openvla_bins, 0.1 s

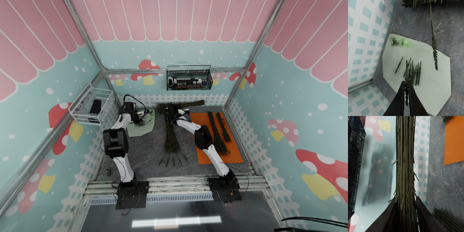R 59 -88 1000, 49 -53 69, 8 82 57, 37. L -291 19 977, 15 10 98, 44 88 -16, 6. Camera 884, 2 -65 -76

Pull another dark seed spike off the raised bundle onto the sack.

128 128 128 128 128 128 0 128 128 128 128 128 128 0
